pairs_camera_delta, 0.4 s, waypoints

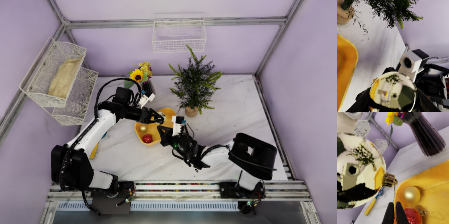R -40 77 832, -70 -54 47, 59 -5 81, 3. L -43 32 783, 92 22 32, 34 -6 -94, 56. Camera 908, -3 -53 -85

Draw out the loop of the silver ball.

R: position x=+27 y=-16 z=+14 rotation rx=+35.1 ry=+27.5 rz=-22.3 grip=-2 | L: grip=-4
